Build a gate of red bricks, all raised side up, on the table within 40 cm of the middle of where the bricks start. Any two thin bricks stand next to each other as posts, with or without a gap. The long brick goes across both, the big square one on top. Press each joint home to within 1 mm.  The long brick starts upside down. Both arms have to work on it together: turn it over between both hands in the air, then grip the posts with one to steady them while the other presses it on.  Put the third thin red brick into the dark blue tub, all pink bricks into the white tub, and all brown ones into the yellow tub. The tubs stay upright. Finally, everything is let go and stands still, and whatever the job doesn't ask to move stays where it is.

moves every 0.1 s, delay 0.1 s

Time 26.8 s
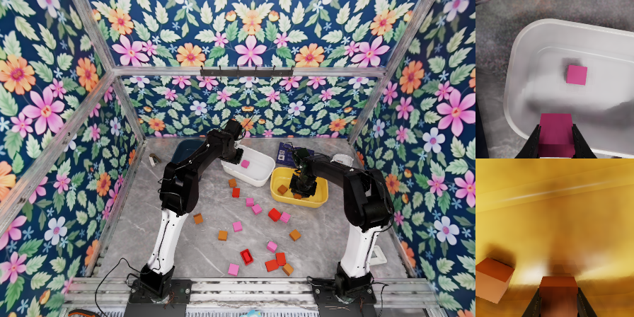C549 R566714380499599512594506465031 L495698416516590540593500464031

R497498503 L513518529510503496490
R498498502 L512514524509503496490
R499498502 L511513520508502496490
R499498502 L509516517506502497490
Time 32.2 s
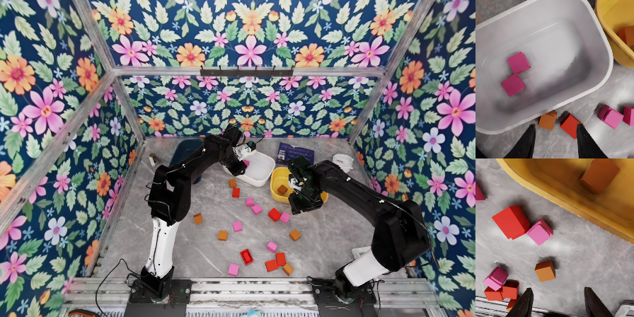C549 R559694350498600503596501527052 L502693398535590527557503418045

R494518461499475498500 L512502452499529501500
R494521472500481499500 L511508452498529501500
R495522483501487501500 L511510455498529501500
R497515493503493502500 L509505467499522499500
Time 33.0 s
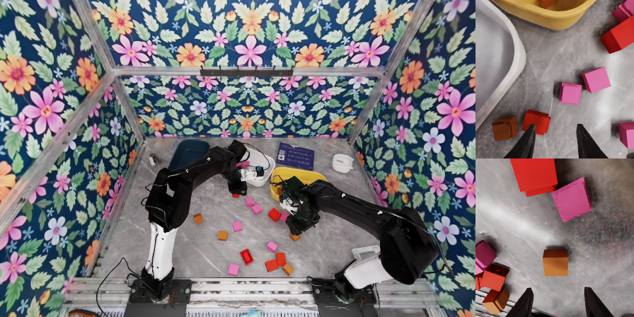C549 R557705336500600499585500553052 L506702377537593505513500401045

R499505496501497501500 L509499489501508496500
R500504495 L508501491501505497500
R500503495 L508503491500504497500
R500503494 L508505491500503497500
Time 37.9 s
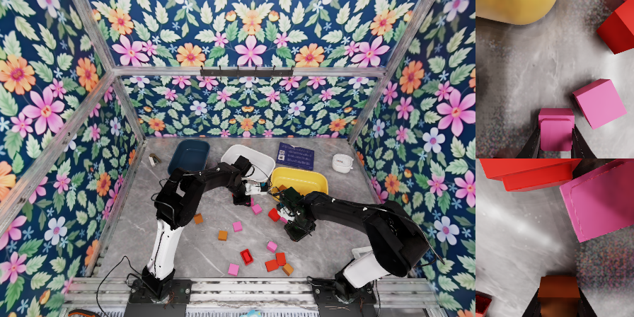C549 R556718335500600500584500555031 L512718373540592502504500400031

R502484501500500500471 L500483501500500500471
R502468502500500500471 L501468502
R505450511502500500490 L502451509501493498490
R507437521504500501490 L503440515502486497490
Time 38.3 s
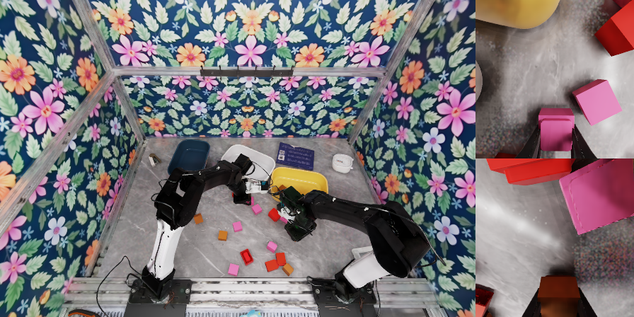C549 R557714335500600499584500555031 L512715374540592501504500400031

R515437529505499501490 L502438519502480496490
R522443530503499499490 L503438523502477496490
R525458530502498498490 L502451524502477497490
R523470531501496498490 L500463524501477497490
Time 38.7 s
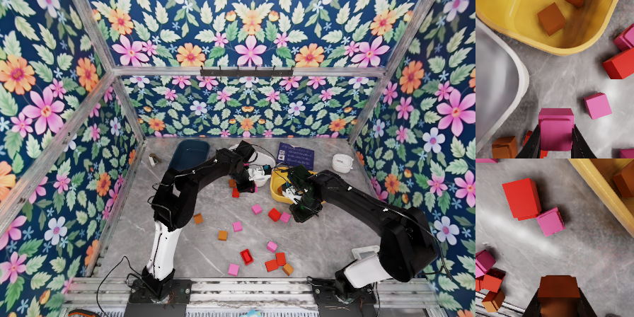C549 R559696346497600506585499552031 L515699381542590511521502402031

R521482528500496498490 L498474522500479498490
R520491531500496498490 L499483526499480498490
R519494536502496499490 L501490531500480498490
R517495538503496500490 L500499533499481499490
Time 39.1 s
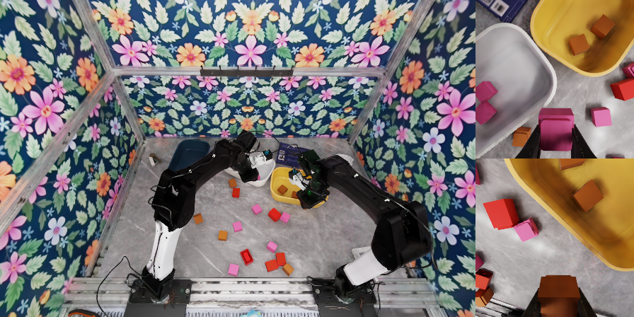C549 R566691356499600507585497552031 L517689388542588521539504408031

R517501540503496500490 L499508532498480499490
R516505541504496500490 L500510534498480499490
R514508541505497501490 L500509533499481499490
R513515540506497501490 L501512533500481498490
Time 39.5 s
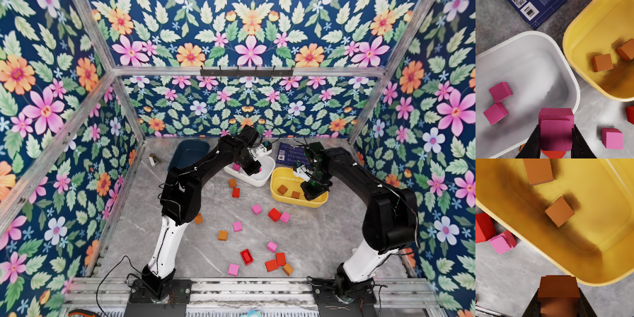C549 R571693365500600506585497553031 L518690396540588527553502415031

R511520539507497501490 L500516531501480498490
R510522537507497501490 L500518530501481498490
R507527532507498501490 L501524533502480497490
R506531526506498501490 L503528534504479496490
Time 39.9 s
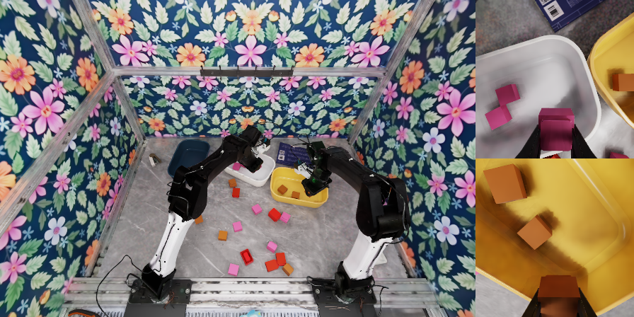C549 R576702375500600509584495554031 L520695405535588533568501427031

R504529520505498501490 L502526531504481497490
R503524514503499501490 L502525525504485497490
R502516512503499501490 L502523520504489497490
R501511509503499501490 L502519517504491497490
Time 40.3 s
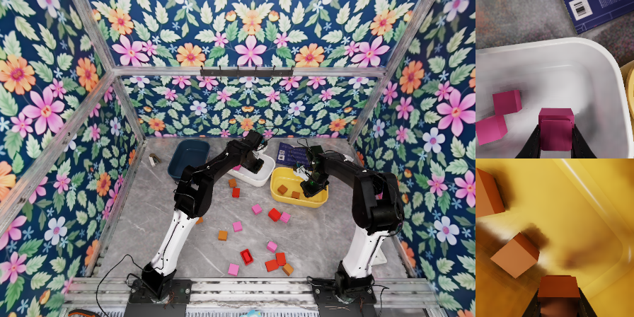C549 R577711379499599511584494555031 L520704411530587539579500439031

R502510507 L502519513504493498490
R502510505 L501522510502495499490
R502508504 L500519507501496500490
R502505503 L499518506
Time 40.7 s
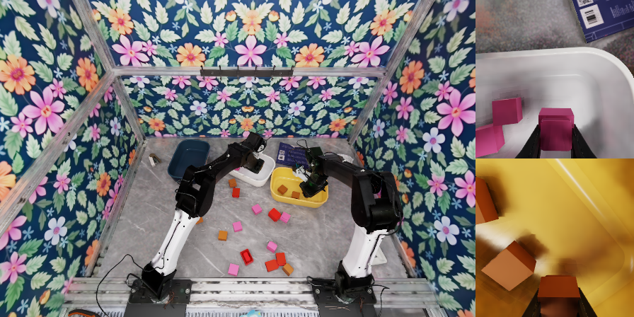C549 R577713381499599513583494555031 L521708414530585543582499443031

R502503503 L499517504
R502503502 L499517504
R502503502 L499519503
R502503502 L499520503
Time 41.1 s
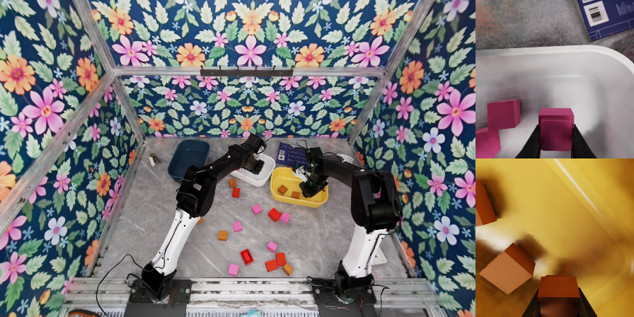C549 R577713381499599513583493555031 L521710414530585543583499444031

R502503501 L499518503
R501502500 L498516503
L498513503
L499511503
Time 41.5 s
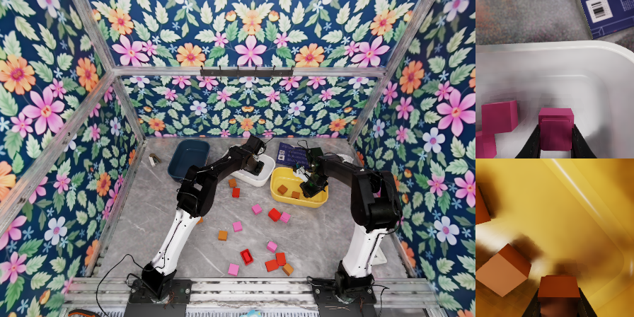C549 R577714381499599513583493555031 L521712414530585543583499444031

L499511502
L498511502
L498510501
L499507501
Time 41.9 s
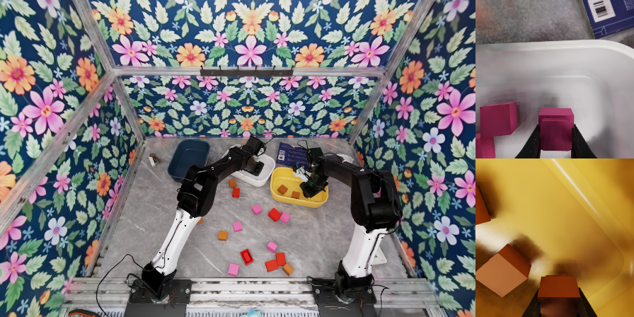C549 R577714381499599513583493555031 L521713414529585544583499445031

L500502501
hold
L500498501
L500498500
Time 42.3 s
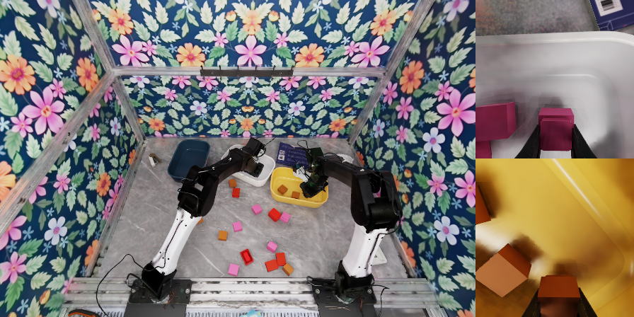C549 R577714381499599513583493555031 L521715415529585544584500445031

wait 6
L500498500
L500498500
L500498500
L500498500
L500498500
L500498500
L500498500
L500498500
R500500500500500500515 L500497500501500500515
R500499500500500500515 L500497501501500500515
R500492500500500500514 L501487501501500500514
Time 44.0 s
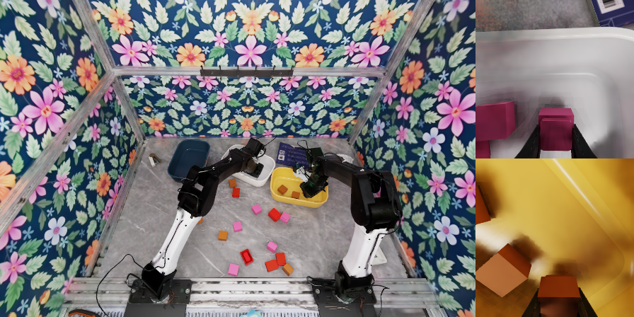C549 R577714381499599513583493555038 L521716414528586543584500445038

R500484500 L501477502
R500473500 L501463501501501500508
R500461503 L501451500502501500507
R500454505503500501500 L501446493501503500500
